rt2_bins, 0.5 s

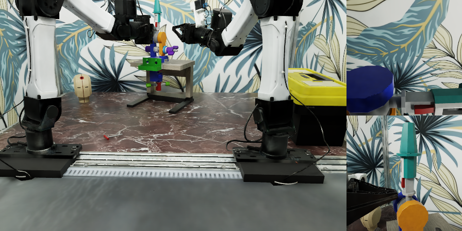R 428 -51 322, 60 78 20, 80 -61 -1, 44. L 472 49 319, 92 -39 -1, 1 1 100, 0. Camera -658 -73 354, 95 4 -32, 4 -100 0

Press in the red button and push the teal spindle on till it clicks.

0 128 128 128 128 128 128 136 128 128 128 128 128 128 255
